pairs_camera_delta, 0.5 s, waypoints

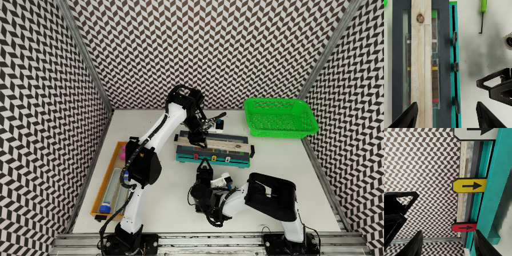R 56 160 846, 9 -73 68, 0 68 73, 56. L 57 51 839, 47 61 64, -13 77 -63, 65. Camera 883, 1 -63 -77

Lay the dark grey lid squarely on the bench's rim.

R: position x=-1 y=-1 z=-1 rotation rx=+0.1 ry=-0.2 rz=+0.2 grip=+1 | L: rotation rx=-0.1 ry=+0.0 rz=+0.0 grip=+1
